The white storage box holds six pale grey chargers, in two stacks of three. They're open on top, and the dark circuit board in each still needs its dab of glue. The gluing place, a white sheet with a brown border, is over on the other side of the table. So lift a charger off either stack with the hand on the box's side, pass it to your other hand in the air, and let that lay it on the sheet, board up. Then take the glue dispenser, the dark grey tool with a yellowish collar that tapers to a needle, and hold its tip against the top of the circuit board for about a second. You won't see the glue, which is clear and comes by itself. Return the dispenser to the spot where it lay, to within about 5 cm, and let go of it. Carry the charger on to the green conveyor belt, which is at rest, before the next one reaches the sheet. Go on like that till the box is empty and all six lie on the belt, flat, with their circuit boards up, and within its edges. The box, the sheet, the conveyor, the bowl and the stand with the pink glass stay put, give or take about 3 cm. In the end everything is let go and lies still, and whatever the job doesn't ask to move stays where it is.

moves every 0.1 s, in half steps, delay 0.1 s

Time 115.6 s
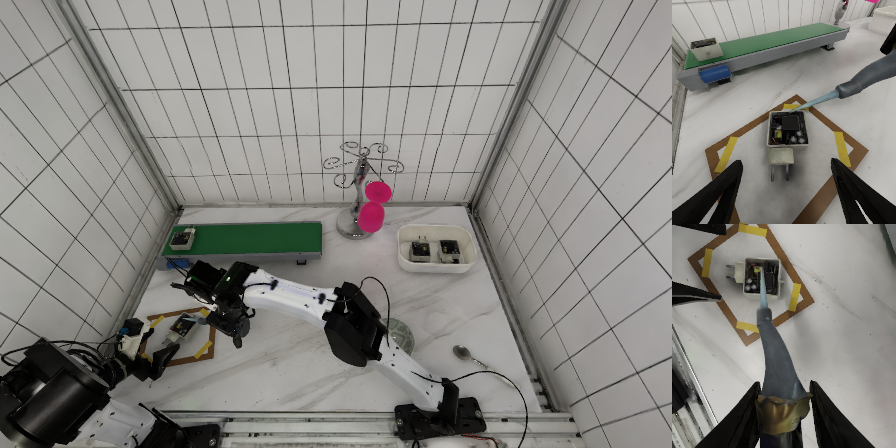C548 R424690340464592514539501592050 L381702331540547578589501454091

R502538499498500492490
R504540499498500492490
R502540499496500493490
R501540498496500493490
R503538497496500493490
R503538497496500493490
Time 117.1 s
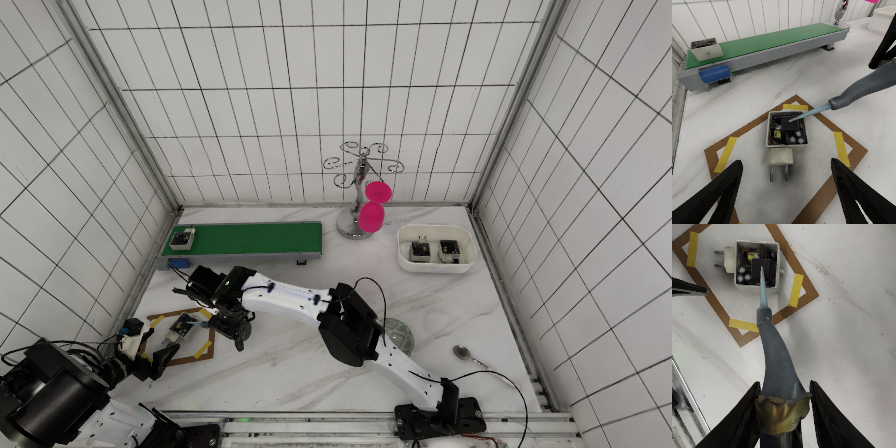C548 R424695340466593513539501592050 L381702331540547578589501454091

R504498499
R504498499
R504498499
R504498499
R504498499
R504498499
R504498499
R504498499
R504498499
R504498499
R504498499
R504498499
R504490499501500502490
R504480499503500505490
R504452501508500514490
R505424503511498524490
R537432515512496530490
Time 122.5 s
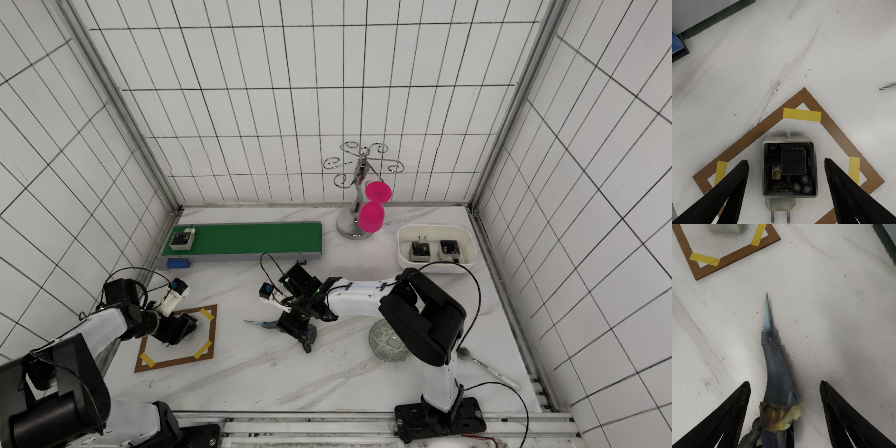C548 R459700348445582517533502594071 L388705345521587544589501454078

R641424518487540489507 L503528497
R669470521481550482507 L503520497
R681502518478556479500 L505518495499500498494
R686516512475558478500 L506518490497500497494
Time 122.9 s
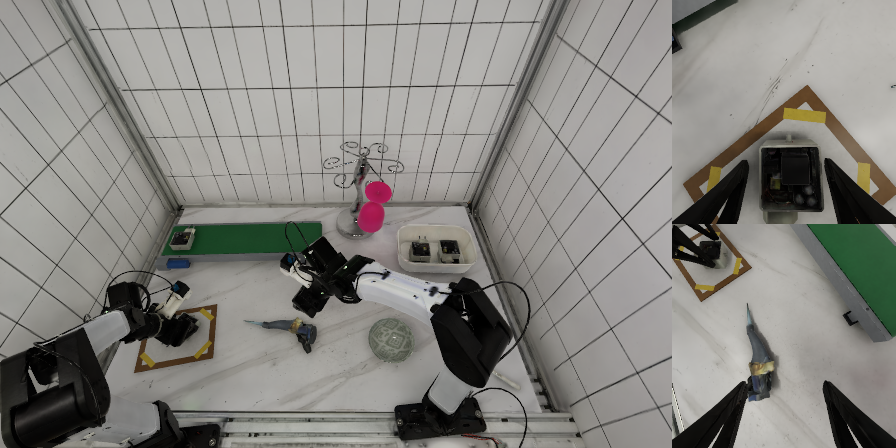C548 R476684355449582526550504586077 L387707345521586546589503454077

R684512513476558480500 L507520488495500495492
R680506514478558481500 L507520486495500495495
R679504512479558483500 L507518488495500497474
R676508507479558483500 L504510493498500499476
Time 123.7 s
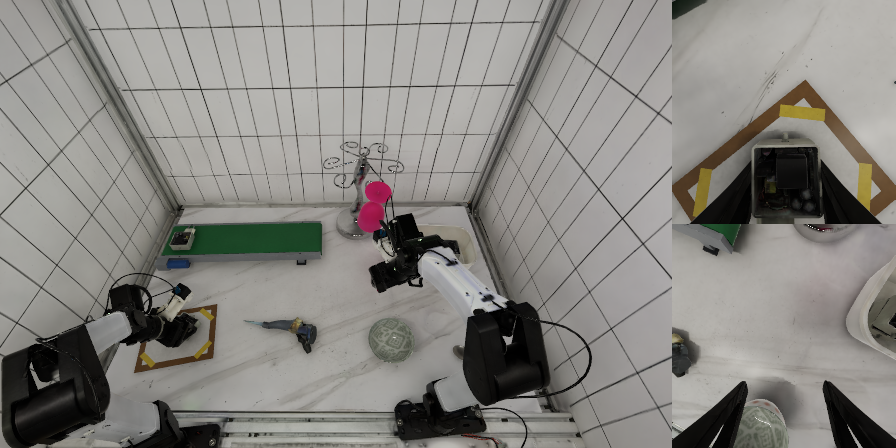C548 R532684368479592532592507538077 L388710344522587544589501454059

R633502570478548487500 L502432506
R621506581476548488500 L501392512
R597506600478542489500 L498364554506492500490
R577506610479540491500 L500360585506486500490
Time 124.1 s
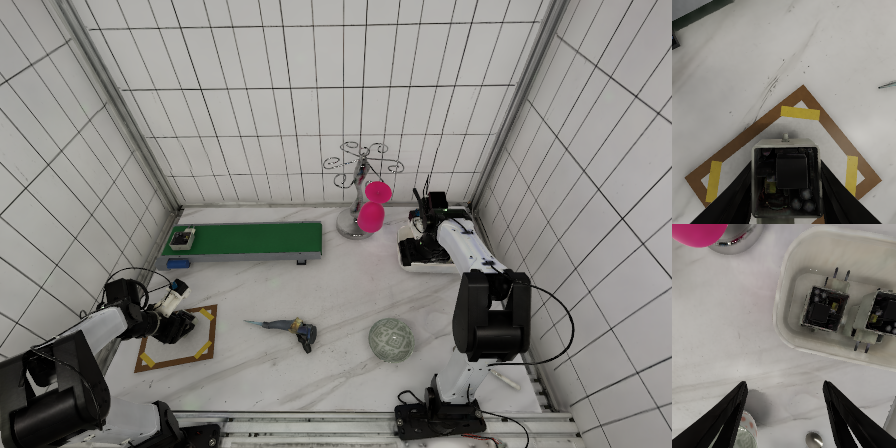C548 R554684384492595529599505512077 L387702346522587544589500455059

R554512608478536496500 L506402614502478499490
R538520602476534496500 L502444630498468499490
R521544556472526497500 L496478640495462497490
R513564517466520497500 L489482650498458501490
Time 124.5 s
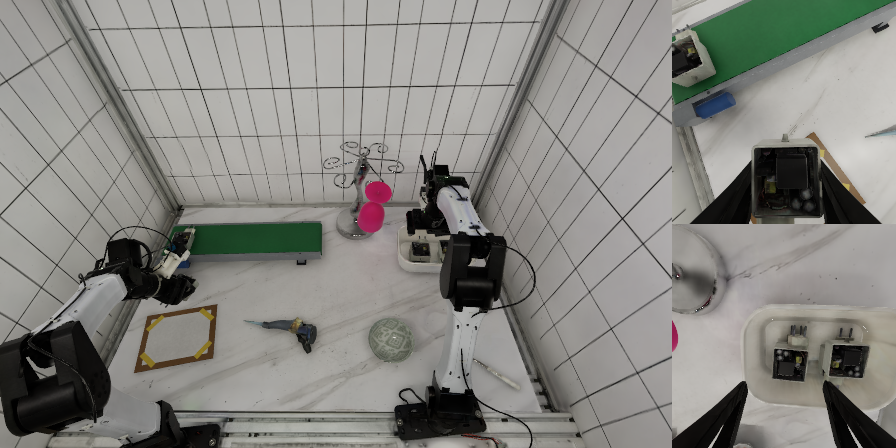C548 R563685409497596526600504496077 L389688365520586548592501461059

R508564477466514497500 L482466664507458504490
R506550469472508497500 L480454673512458505490
R506526467481506497500 L483454674514458505490
R506508476486504495500 L484458670512456505490
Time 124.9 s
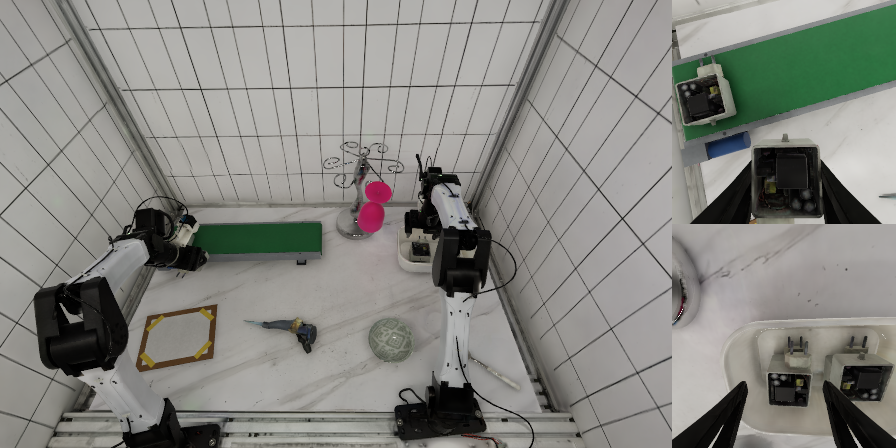C548 R563694412497599515599504490077 L389687390512586550597499477059

R505504480489504497500 L485472651505458505490
R506506482491504496500 L487482636501462504490
R505508480491504496500 L487510590495470503490
R505510480491504496500 L486536549488476503490
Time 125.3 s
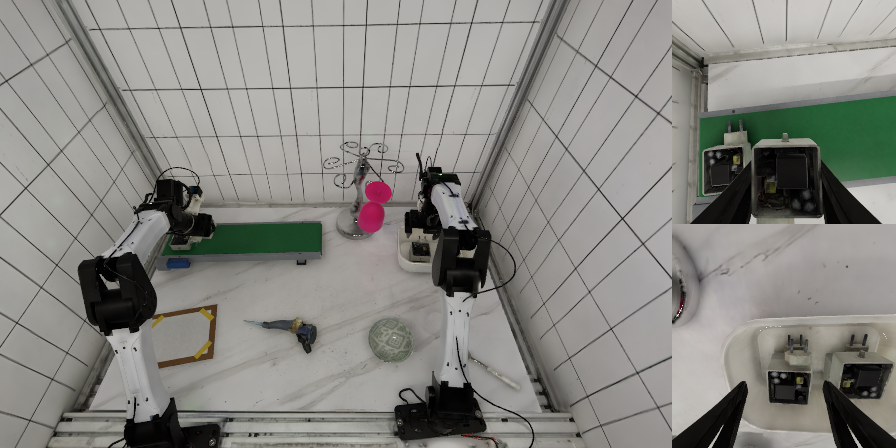C548 R563694411497599514599504490077 L389685417504583555600500493059

R505510480491504496500 L488542509485484504490
R504508484493502496500 L490532501487490506490
R503508487493502498500 L492504502495494505490
R500506492 L493484506502496506490
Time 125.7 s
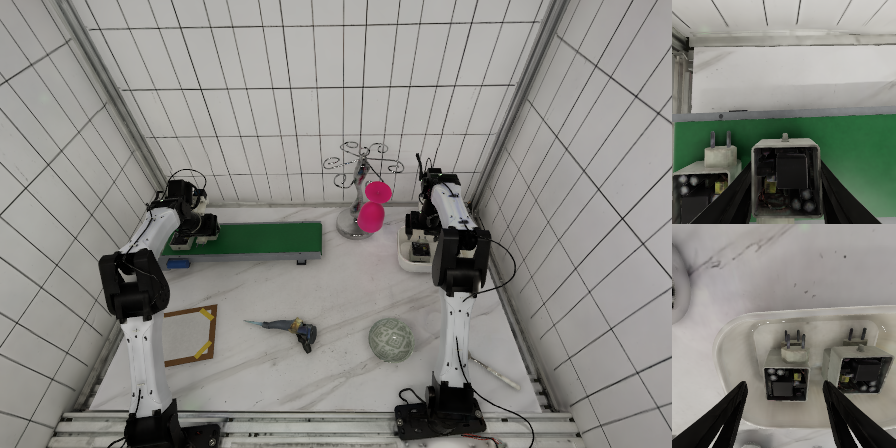C548 R564694409499599511599502488077 L389694419502588548600498500059

R499502496 L492474510506496507490
L493474512506496507490
L493474512506496507490
L493474512506496509490
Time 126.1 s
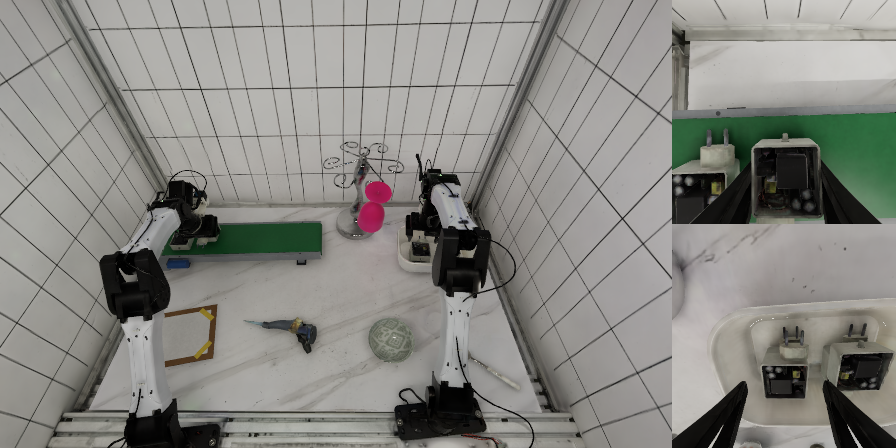C548 R564695408500600510599502488077 L388695419502588547600498501059

L494478510506498507490
L497488505
L499490502
L499490504
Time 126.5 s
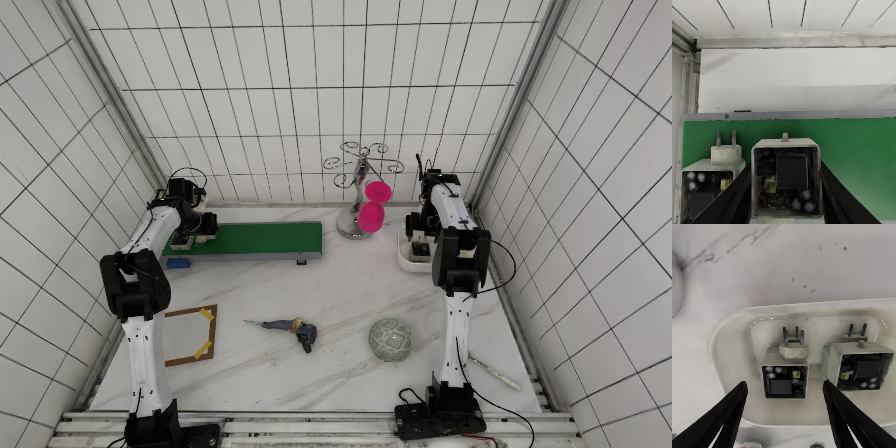C548 R564695408500600510599502488077 L388693420499588548600501502059

L499490504
L501494502
hold
hold
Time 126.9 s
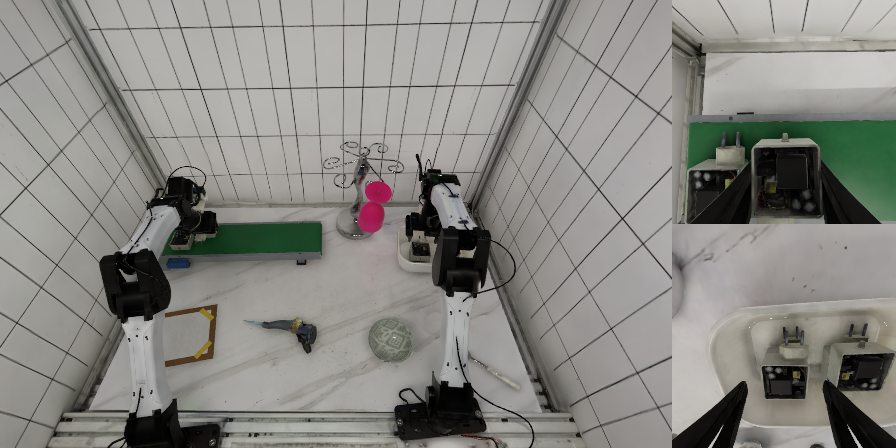C548 R564695408500600510599502488077 L387692421498587549600501502059

hold
R501508502 L502510499
R501516502496500501500 L502518499
R501528502494498502500 L502526499
R499536502492498502500 L502528499
R499532502492498502500 L502522501
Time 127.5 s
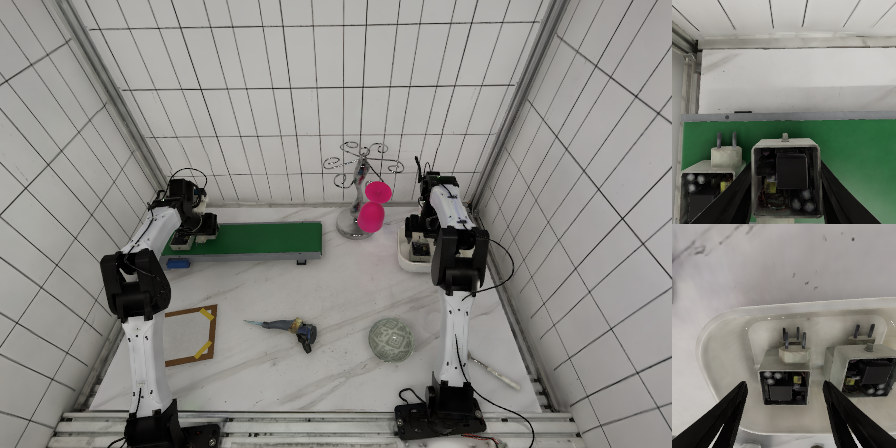C548 R564699408499600507599501488077 L388694420498587548600501502059

R499524504494500502500 L502516506
R500514506 L502510506502502499514
R501510504498500501500 L501506504502500499514
L501506502500500500512
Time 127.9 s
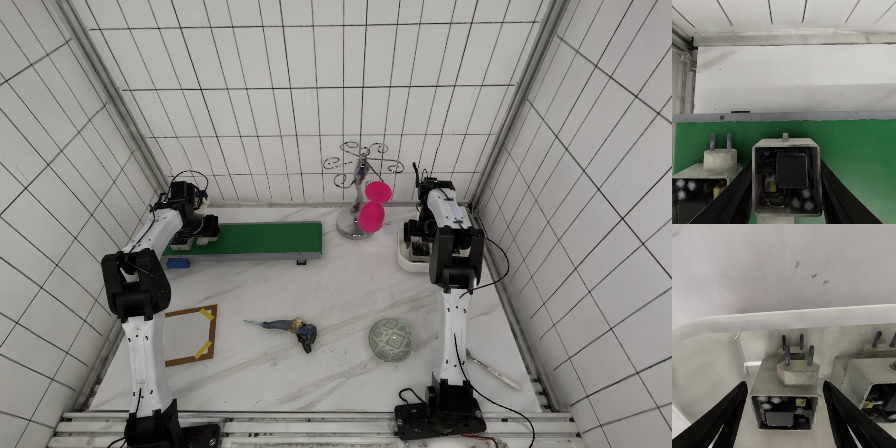C548 R564704408499600503599501488077 L388696421498587549600501502066

R499498504 L500508500
R501494504502498499495 L501496498502500499500
R501492504502498501495 L501482498504500501500
R501492504502498501492 L501460498508500500500
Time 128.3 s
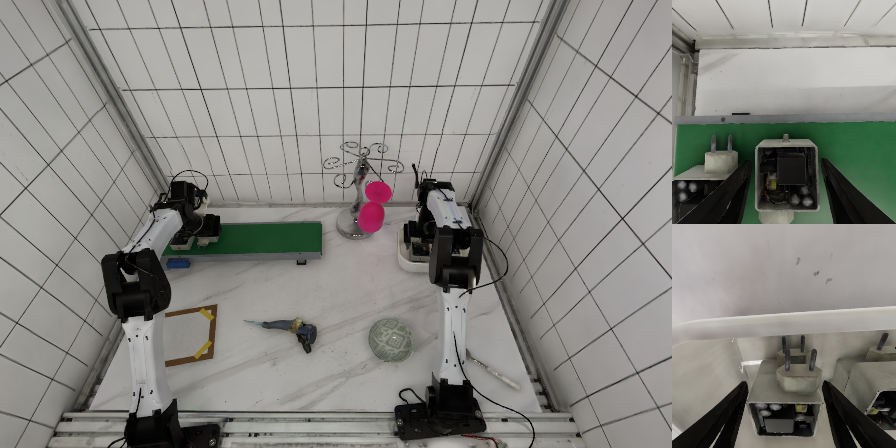C548 R564705408499600501599501488075 L388696421498587550600501502072

R499492504502500501495 L501434498513500501500
R501492504502500499474 L522404482523504500500
R501492504502500499476 L544386463531506500500
R501496502502500499487 L581404431533512499505
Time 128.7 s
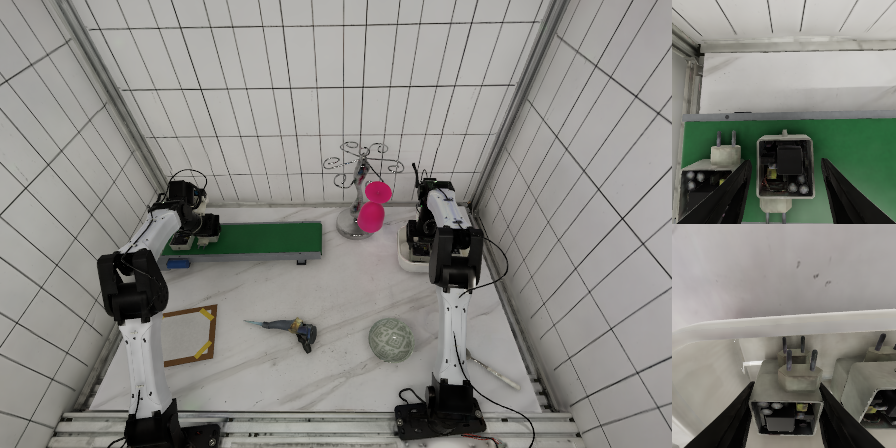C548 R564705409499600502599501488059 L389692418498585552600501501072

R500498500500500500487 L605426422538516496505
R500486500504500499487 L618454414538518494500
R500474500506500500490 L617468419538516494500
R500454500510500499490 L614468422540514493500
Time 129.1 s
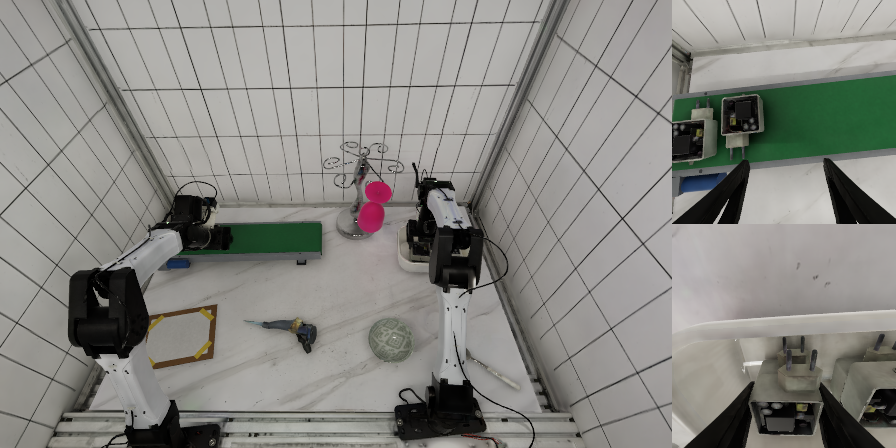C548 R564705409499600502599501488059 L406685401505579561600501491076

R501434502516500498490 L614462424541514491500
R500396500524500498490 L612458422543512491500
R499360498534500497490 L611458420543512491500
R493368452527510499490 L611462418541510489500
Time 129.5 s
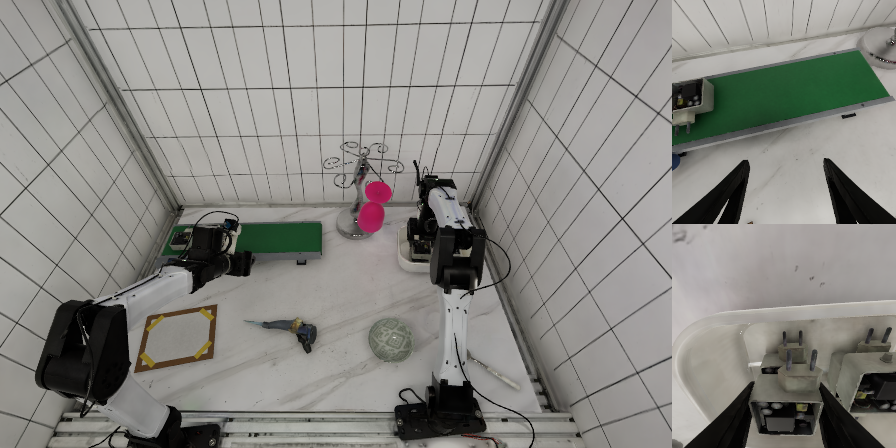C548 R564699408499600506599502488059 L427685383515570570598500479076

R487394404515520500490 L608466417539510490500
R467440370501530502490 L606468416536508488500
R452472362492536502490 L603470414536506488500
R420490379492534502490 L598470418534504489500
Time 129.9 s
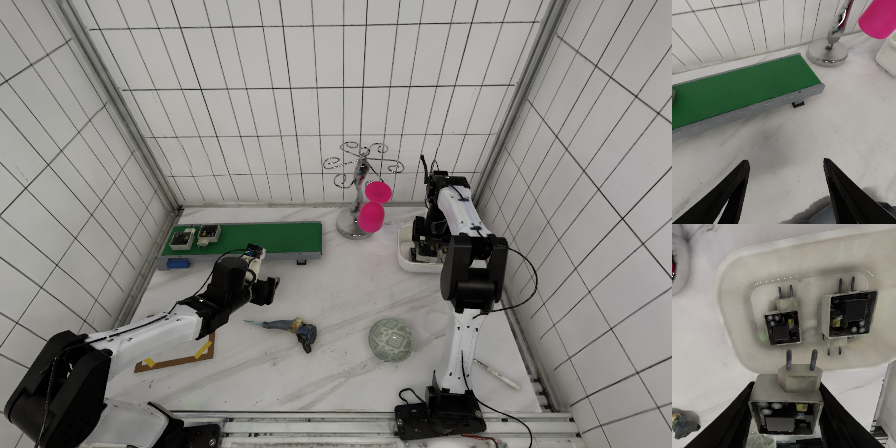C548 R563685391500600508598502479059 L448685366527559576594501466076

R395494394494532502490 L589472424532502489500
R369492421498528501490 L569472440528498488500
R360492440502526499490 L552472453526494489500
R351494463504522499490 L528474474520492488500
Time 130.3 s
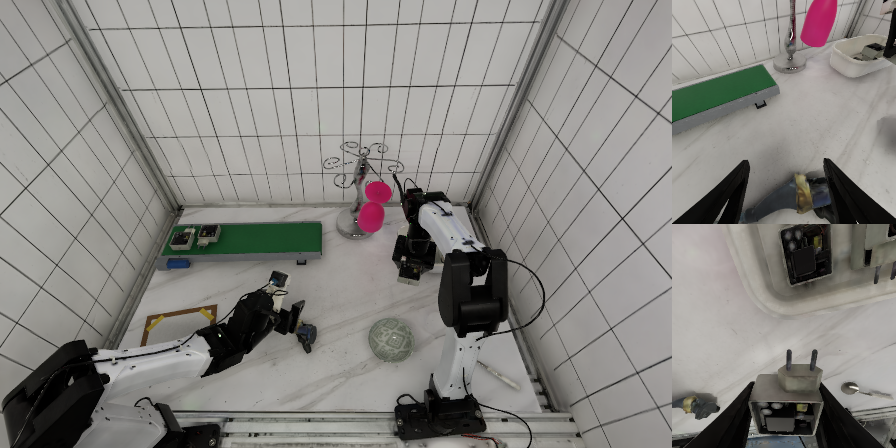C548 R545686374500600501595500469059 L466684350536548580590503457076

R351498476504520499490 L513480486516490491500
R350498489506518498490 L499488498511490493500
R349502501504518499490 L493496504505492497500
R349506501504516499490 L491500505503494497500
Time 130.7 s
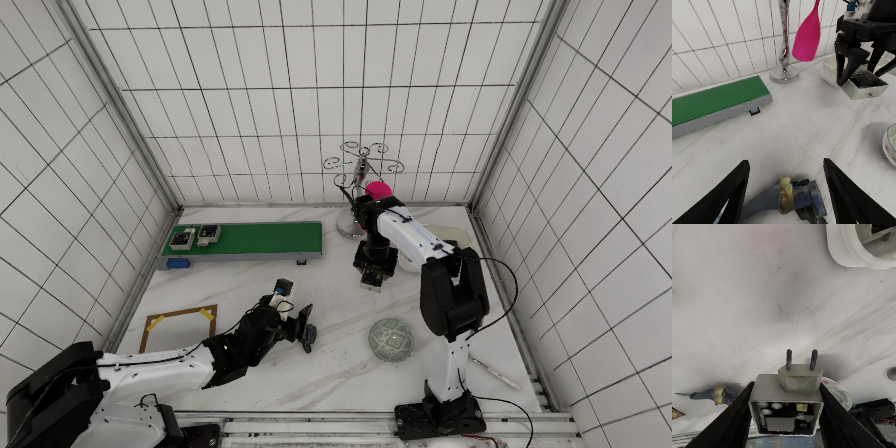C548 R519686370499600502594501467059 L470681347537541583591503458076

R352508498501516498490 L491504505502494499500
R365504493501514498490 L490504503
R378502493501512496490 L490506503
R406502490499512496490 L492506502
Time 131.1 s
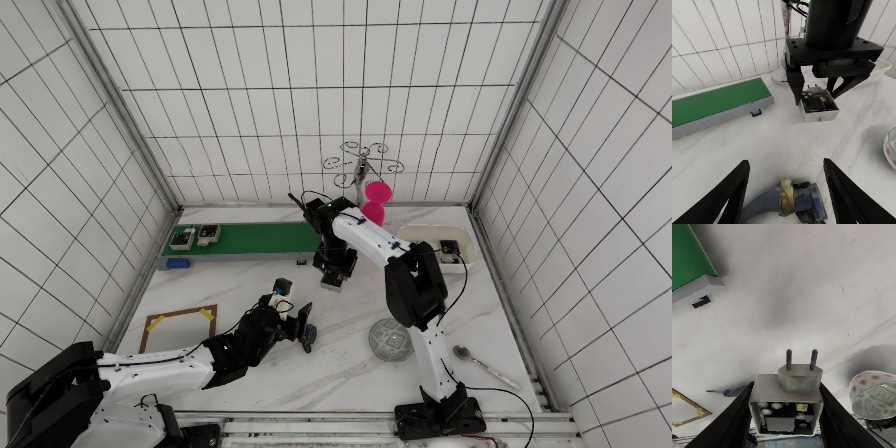C548 R493687371498600503594503465059 L469680347536540584591503459076

R427502491498510494490 L496506501
R458502489498510492490
R474500488498508492490
R493500488498506494490
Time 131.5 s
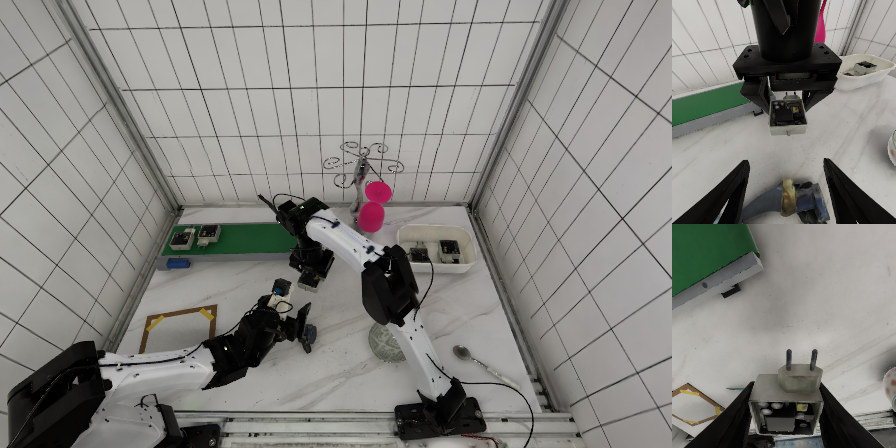C548 R480688372498600503593503463059 L469681348535539585592503461076

R501500489500504494490
R502500493
R502500493
R502500493
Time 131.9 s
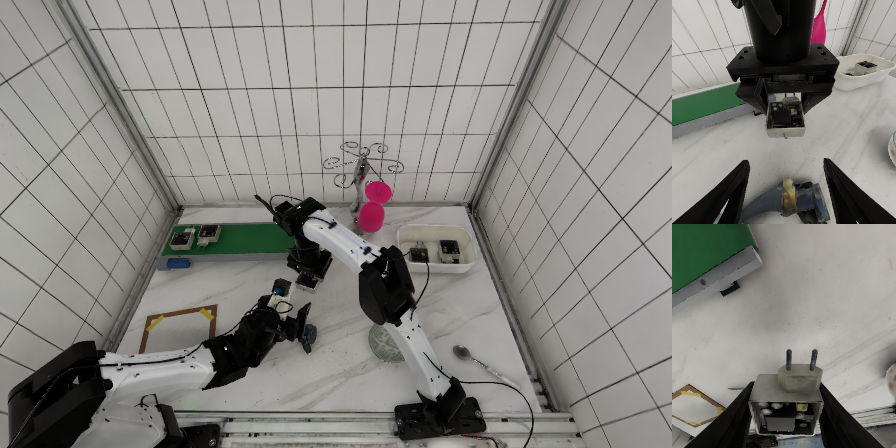C548 R479688371499600502592502461059 L469681348535540585592503461076

R500500494
R501500496
R501500496
hold
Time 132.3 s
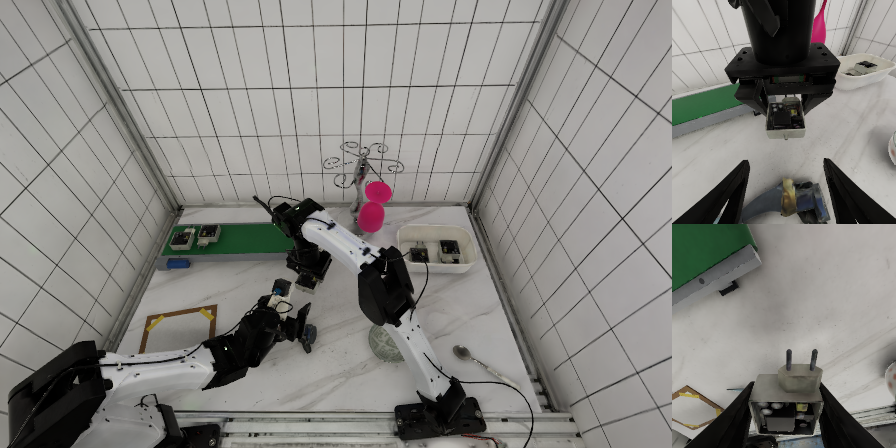C548 R479688370501600503592501461059 L469681348535540585592503461076

hold
hold
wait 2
L505504511
L511508524
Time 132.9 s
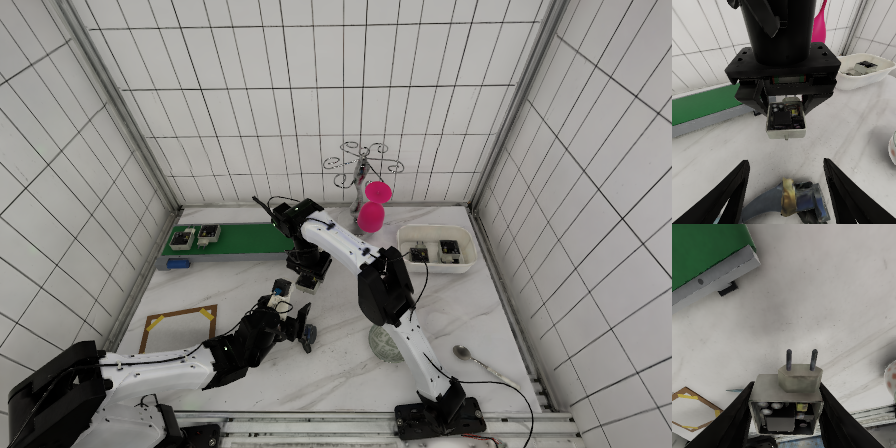C548 R479688370501600503592500460059 L469681348535540585592503461076

L522514544
L532508564
L537494569504500493500
L537484562506502492500
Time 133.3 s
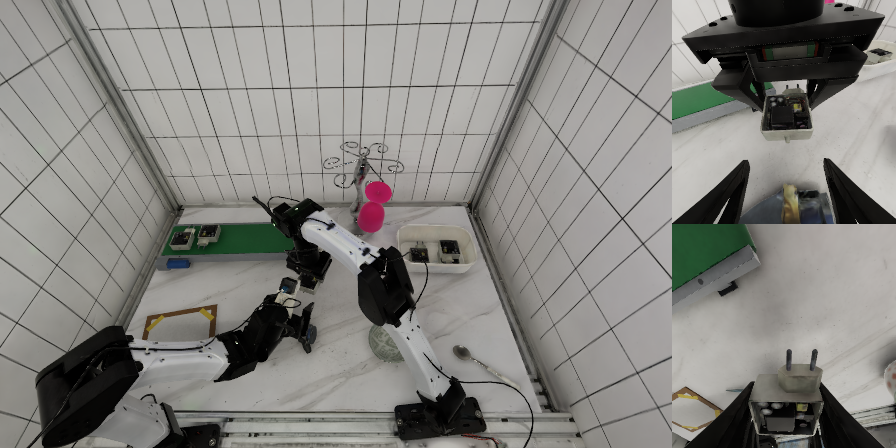C548 R479688370501600503592500460059 L470688353532544584592505462076

L531480546506504492500
L525480539506504492500
L517480526505504495500
L513480519505504495500
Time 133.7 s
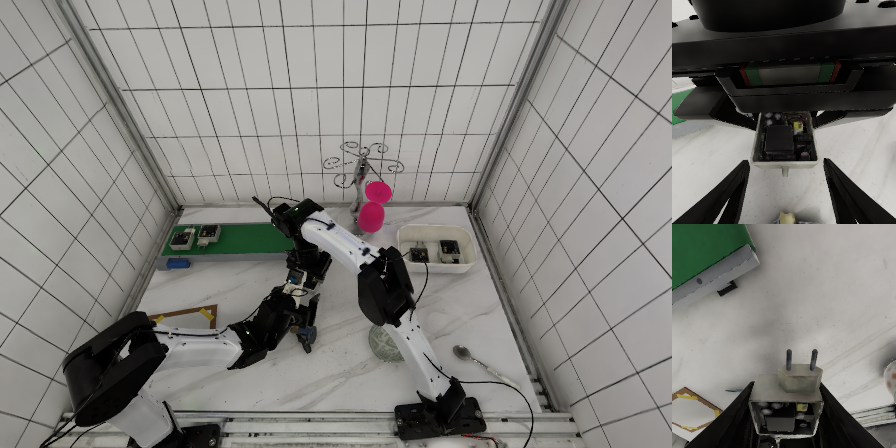C548 R479688370501600503592500460059 L474689358532543584593503463076

L510478516505502497495
L510480514505502497495
L508480514505502497493
L508482514
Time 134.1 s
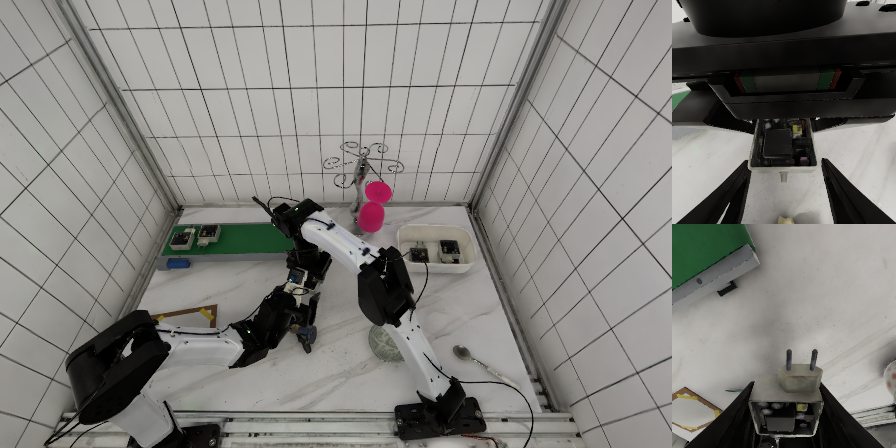C548 R479688370501600503592500460059 L474689359533542584593503462071

L507484512503502497474
L506490509501502498476
L505494503500502500486
L505494503500502500486
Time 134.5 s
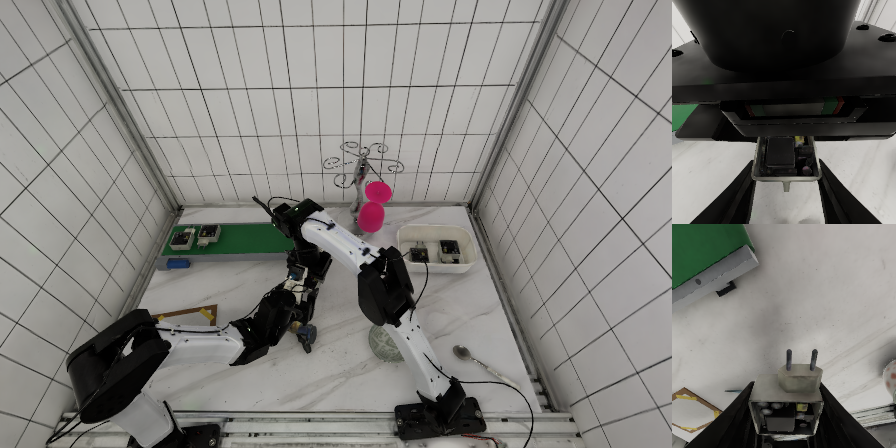C548 R479688370502600503592500460059 L475687361533540585593503462059

R498498499499500502522 L503496503500502500486
R498498499501500502522 L502496501
R498496501499500502517 L502496499
R498494501 L497500497
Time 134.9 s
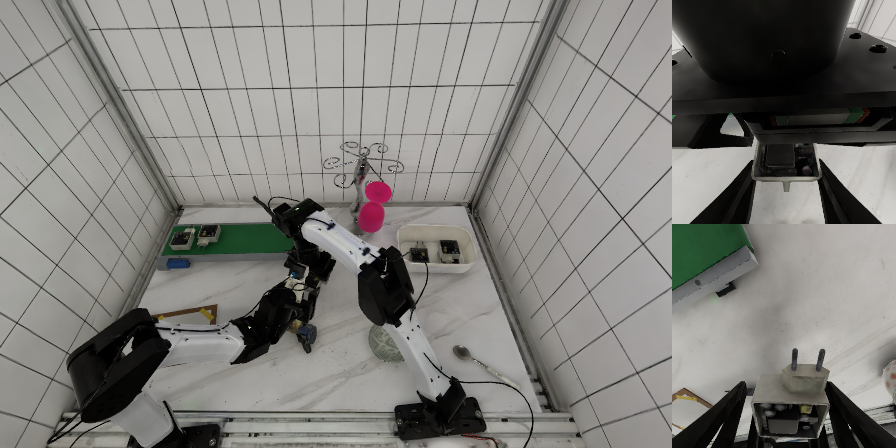C548 R480688370502600503592499460079 L476686361535540585592502461059

R500480508503500505500 L493504488
R502466514508500508500 L488506480
R504448524514500515500 L486508473
R507428533520500520500 L480510466
R508424531522490519500 L475500467
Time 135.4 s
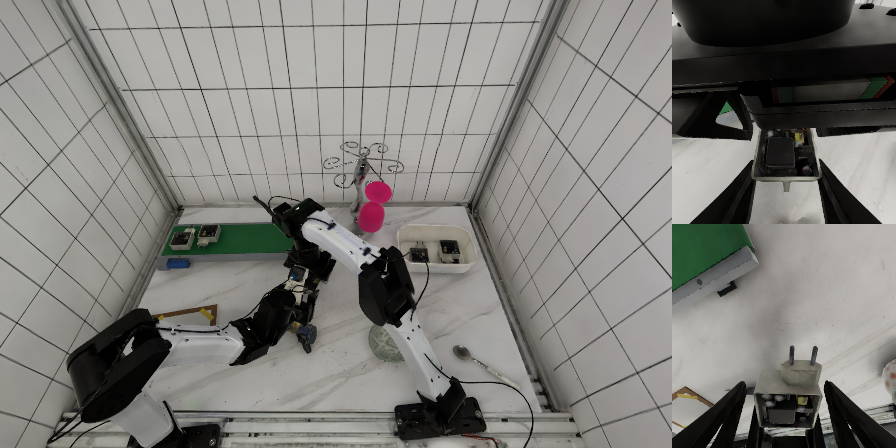C548 R480687371500600504592501461079 L474689360535543584592504460059

R510434528523482515500 L469490471505496495490
R509458518522470504500 L441480489506496492490
R507476511522458496500 L416476504508496492490
R507484511522452490500 L386472516508498492490
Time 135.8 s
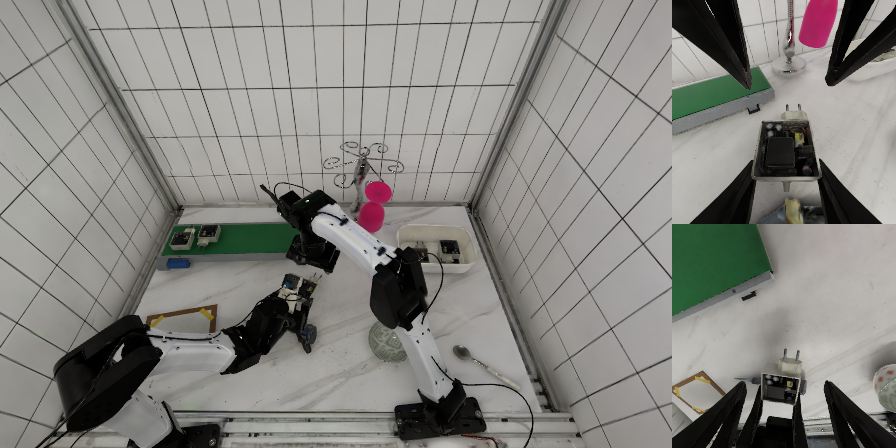C548 R481678372494599511595509469079 L469691356534544583592504460059

R505484509526446489500 L373470522509502494490
R497482505528442488500 L375476511507510494490
R494480502528440490500 L380480499505514497490
R485484500530438496492 L388492483505518497490
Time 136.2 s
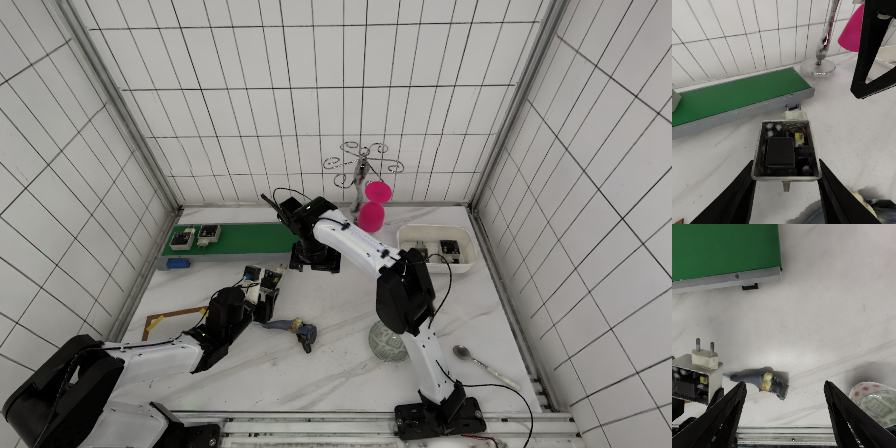C548 R483679370498599516600504494079 L444688362529542586594503467059

R480492495532436502492 L394502468503522497490
R470500489532434510495 L402516452499524498490
R458500489531434516500 L410520443499524498490
R445498490533434522500 L422524432499526498490
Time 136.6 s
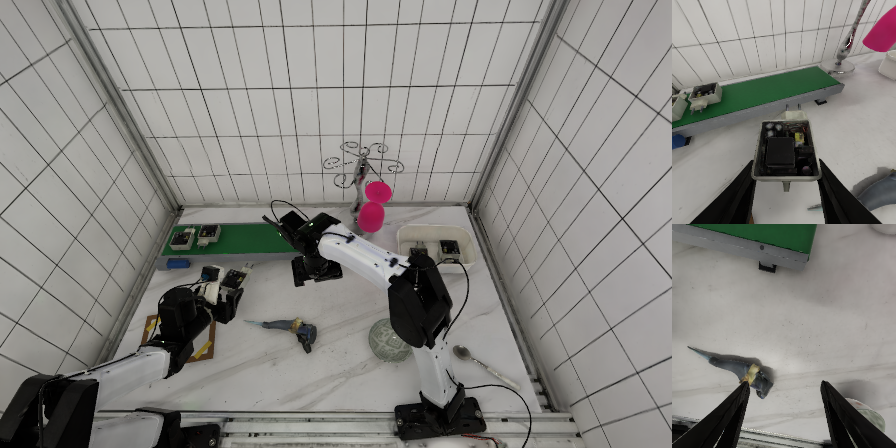C548 R483682364494597522597501525072 L420687360528540587595502468059

R439498489530434527500 L428528424499526498490
R436500484528432528500 L434532416499528498490
R433498483527432530500 L439534413499528498490
R431496481527432530500 L448542413499530496490
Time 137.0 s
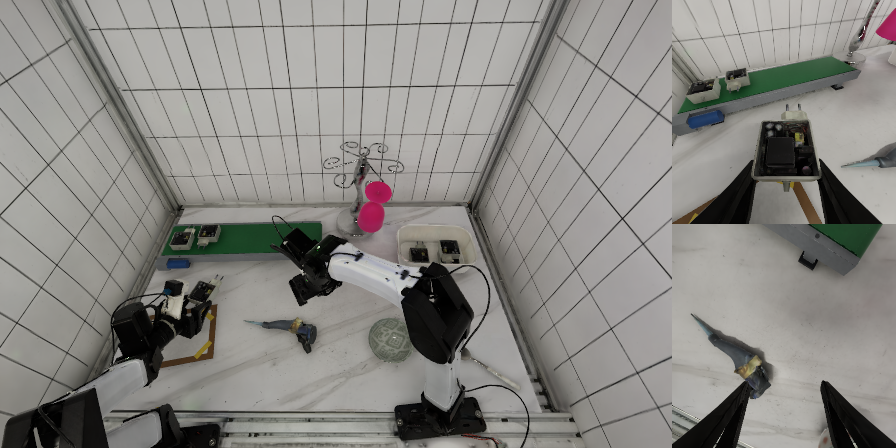C548 R479687359482595525586503550072 L402690353528540587595502468059

R430494479527430530500 L457550416500530494490
R430494477527430532500 L483558436502532493490
R431494475527430532500 L501556458507530494490
R433504473525432531500 L521546478509528495490
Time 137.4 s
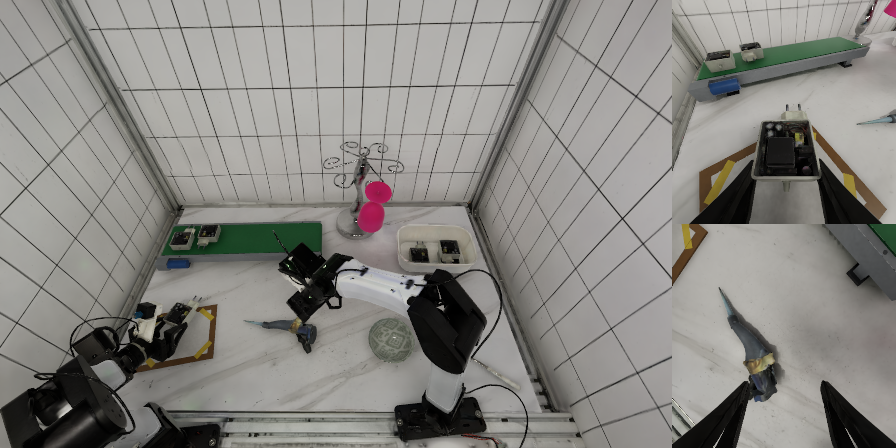C548 R474692352466591523563504577072 L386700341531544584594500465059

R433510474525436531500 L524536487512522497490
R442510485520452528500 L517520495514516498490
R449506497517466524500 L515512500514512498490
R456492508514480521500 L515506500512510497490
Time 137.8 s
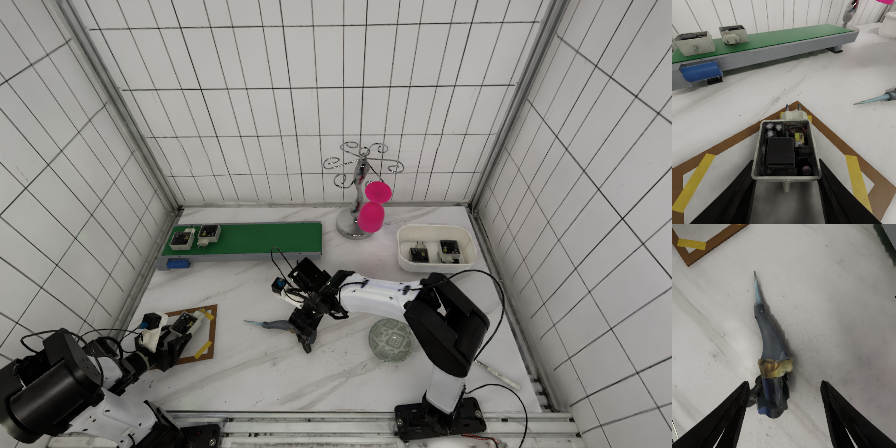C548 R469698346454587517540503591072 L387708339538544581591500458059

R463488510511486518500 L516502500509508495490
R471490508508490514500 L516496498509508494525
R476492504505492511500 L517494495506506492525
R478494504503494510500 L519494493504506491519
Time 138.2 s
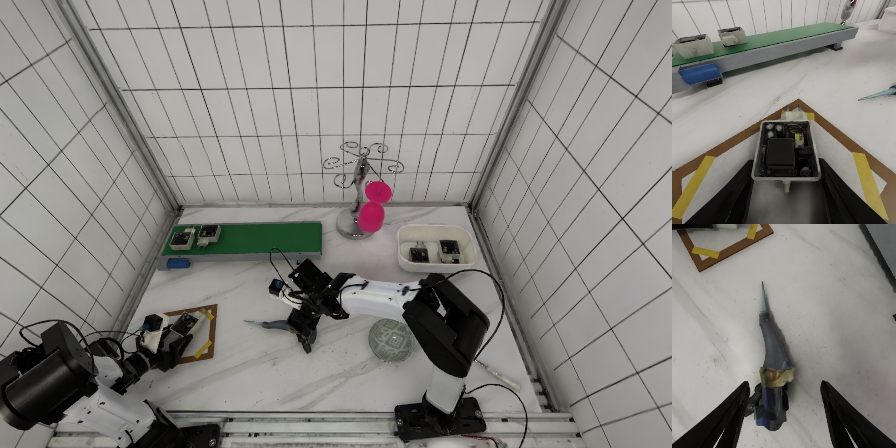C548 R467698347450584518536501593072 L386710340538542582590503456073

R480494503503494510500 L520496490501504489500
R482494503502496508500 L520498490501504489500
R488498503502498506500 L520498490501504489500
R494502502 L520500490499504490500
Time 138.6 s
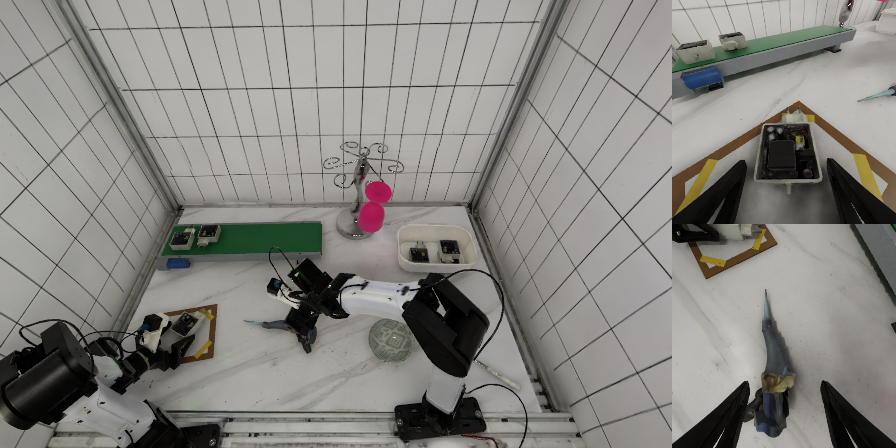C548 R465697347446582518534501594072 L386709340539541582589504455083

L518502489497502490500
L514504490496500493500
L511506493497500495500
L505502497
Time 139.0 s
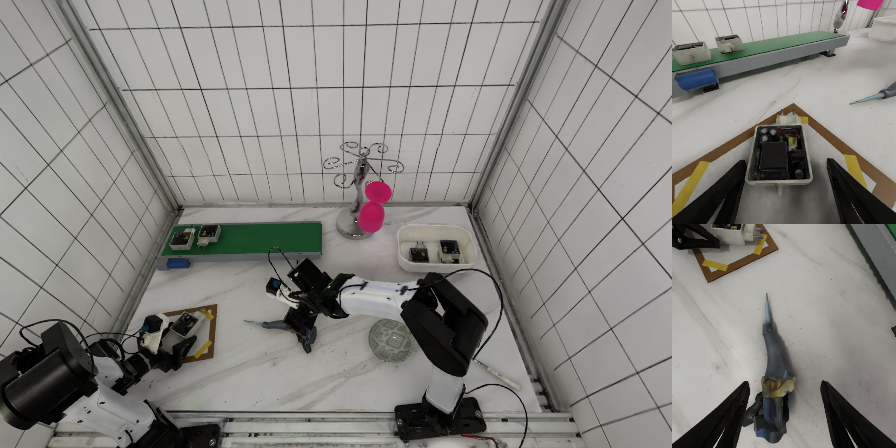C548 R464697347445581518533501594072 L388709339541539582589502454083

hold
hold
hold
R498512494499504498500 L496496499498500501507
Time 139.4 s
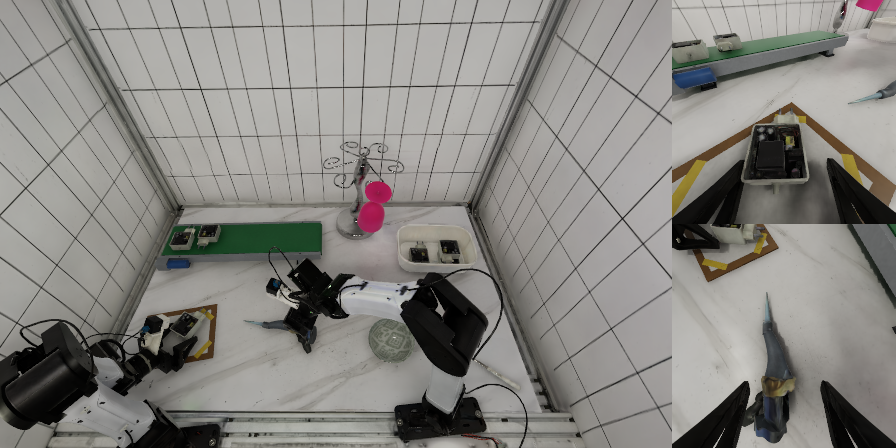C548 R464697347445582518533501594072 L389709339542539582589501454083

R493522489499506498500 L493490498498500501507
R493542488499506498500 L481476493495500503500
R494556493500508500500 L469464492496500507500
R497552505502510501500 L466462480492500510500
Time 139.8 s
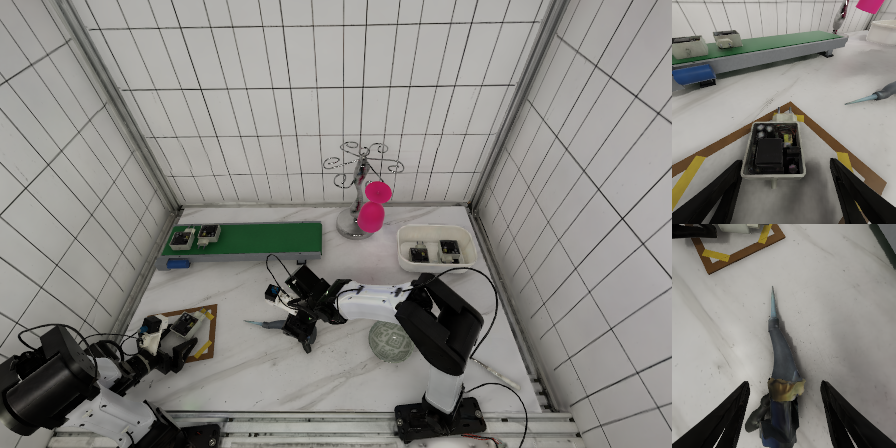C548 R463702344446583516532503595072 L388707338542541581589499455089

R495540514505510503500 L472470464489502507500
R490520517505508505500 L486486456486502504500
R488510518508506506500 L495494458486504502500
R492502515505506505500 L504500470490506501500
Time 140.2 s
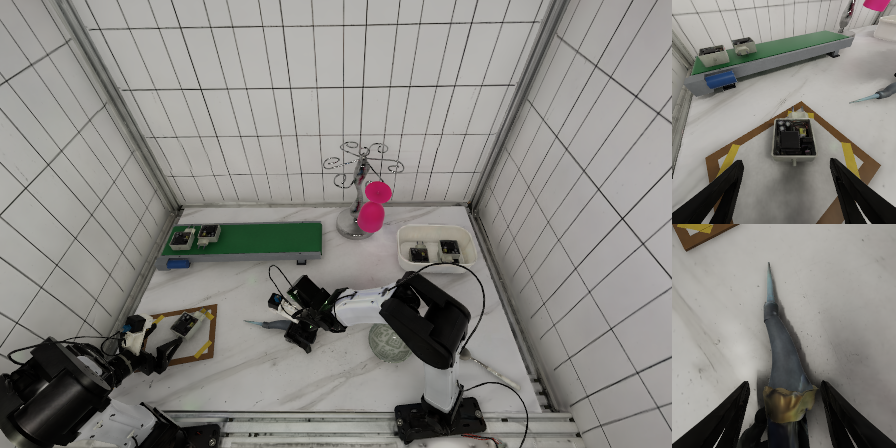C548 R464710343447583516534503594072 L381702334538544582590502457089

R497500511505506503500 L506502482492506502500
R497496511504506501493 L500502492495504505500
R498498509504504501493 L497502495495502505500
R500498508502504501492 L493502498496502507500
